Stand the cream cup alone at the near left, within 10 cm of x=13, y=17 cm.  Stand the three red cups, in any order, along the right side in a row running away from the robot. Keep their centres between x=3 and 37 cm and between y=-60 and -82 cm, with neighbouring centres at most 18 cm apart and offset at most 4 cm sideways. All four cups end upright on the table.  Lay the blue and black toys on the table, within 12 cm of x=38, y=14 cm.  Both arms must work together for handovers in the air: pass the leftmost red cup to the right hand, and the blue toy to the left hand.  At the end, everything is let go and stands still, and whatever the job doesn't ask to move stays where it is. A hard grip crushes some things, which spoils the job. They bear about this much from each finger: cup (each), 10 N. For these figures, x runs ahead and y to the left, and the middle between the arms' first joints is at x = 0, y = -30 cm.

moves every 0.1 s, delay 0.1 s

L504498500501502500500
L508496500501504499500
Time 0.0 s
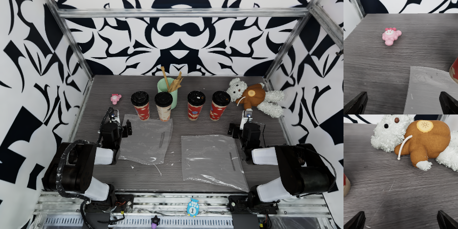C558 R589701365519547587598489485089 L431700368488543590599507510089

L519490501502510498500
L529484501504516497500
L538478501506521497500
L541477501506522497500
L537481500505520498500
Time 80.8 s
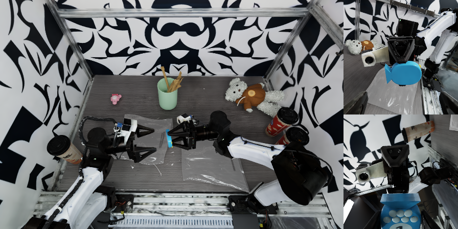C558 R496655323401501484506596472047 L484653320599500516515474405088

R499498501 L500502501
R500498501
hold
hold
hold
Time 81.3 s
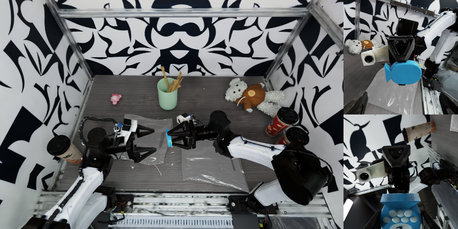C558 R495655323401502484506596473047 L484653320599500516515474405088

hold
R500498500
R500497500
R500497500
R500498500
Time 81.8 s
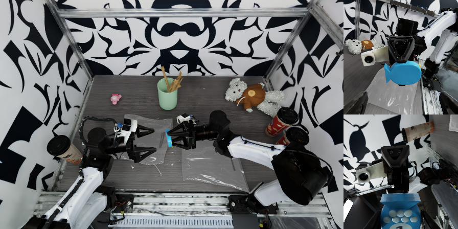C558 R495655323401502484506596472047 L484654320599500516515473405088

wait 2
L507502501
L514503501
L520503503
L520501506
L518498508503496500500
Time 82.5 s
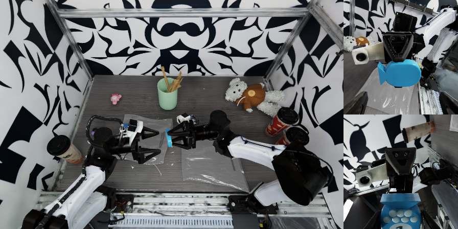C558 R495655323401502484506596473047 L491657319599502512512469406088

L511494508504496499500
L508492509505496499500
L508490509506496499500
L509489508506497499500
L508486507507498498500
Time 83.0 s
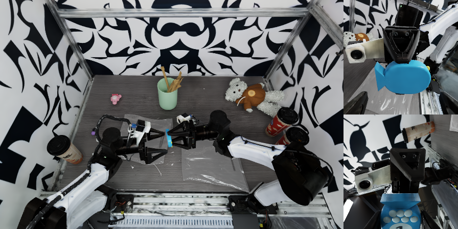C558 R495655323401502484506596473047 L495659320599504513514467407088

L507485508508498498500
L508483508508498497500
L509482507508498497500
L507481507508498497500
L504481507508498497500
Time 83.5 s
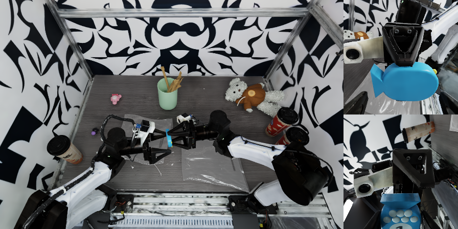C558 R495655323401502485506596473047 L498660320599505514515467407088

L501481507508498497500
L501482506507499497500
L501482505507499497500
L501483505507499498500
L500485504506499498500
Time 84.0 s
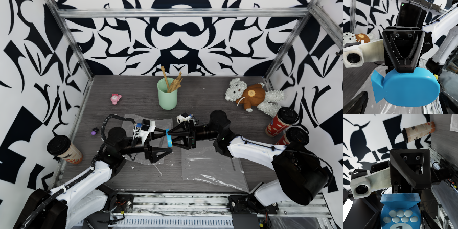C558 R495655323401501485506596473047 L498658321599503515515469406088

L500491502504500499469
L499496500503500499469
L499499500502500500484
L499499500501500500493
L500499500501500500493
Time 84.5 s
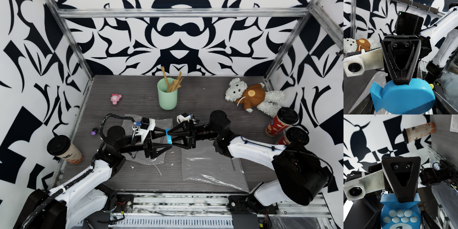C558 R495655323401501485505596473047 L498655322599501515515472405065

L500499500501500500493
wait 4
R500500499499499500519
R500500500499500500519
R500500500499500500513
hold
hold
